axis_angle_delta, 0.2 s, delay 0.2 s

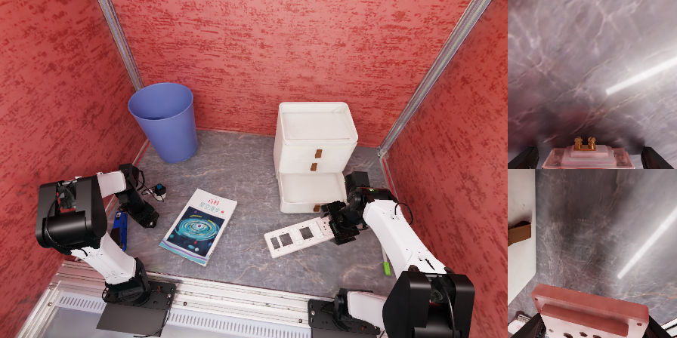R 231 -259 119, 13 21 -97, -90 -39 -21, 70. L 243 390 16, -1 0 -100, -49 -87 1, 79. Camera -114 -32 821, 62 4 -78, 10 -99 2

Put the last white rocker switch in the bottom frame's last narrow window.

right position: 0.0 0.0 0.0; rotation: -0.21 -0.98 0.01 0.1; gripper: 5.4
left position: 0.0 0.0 0.0; rotation: -0.07 0.23 -0.97 0.2; gripper: 1.9
